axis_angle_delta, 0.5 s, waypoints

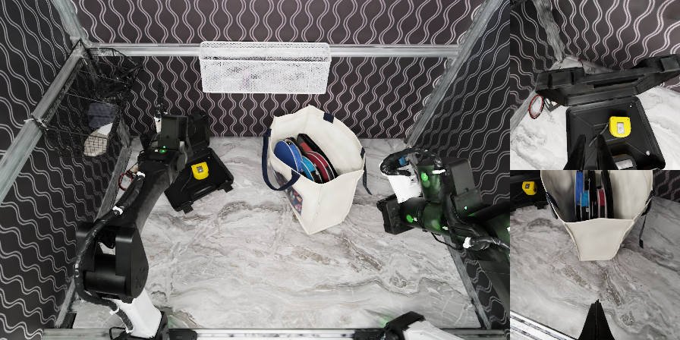R 225 -222 332, 61 22 -76, 34 -94 0, 0. L 491 311 240, 76 33 -57, 39 -92 -1, 12. Camera -119 61 888, 62 -1 -78, 0 -100 1

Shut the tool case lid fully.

right gripper: 0.1
left position: 7.4 7.4 3.0; rotation: 0.14 -0.96 -0.23 2.4; gripper: 0.6
